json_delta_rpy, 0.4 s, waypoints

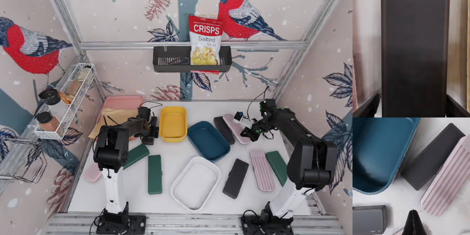R 386 -266 126, 23 37 -90, 82 -56 -2, 0. L 464 243 17, 39 -3 -92, -7 -100 1, 88. Camera -120 63 881, 64 2 -77, 1 -100 -1

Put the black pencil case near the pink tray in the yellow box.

{"right": {"position": {"x": 43.5, "y": -27.4, "z": -10.0}, "rotation": {"roll": 2.5, "pitch": 6.0, "yaw": -18.7}, "grip": 0.86}, "left": {"position": {"x": 1.4, "y": 2.7, "z": 3.3}, "rotation": {"roll": 0.1, "pitch": -1.8, "yaw": 1.0}, "grip": 0.86}}
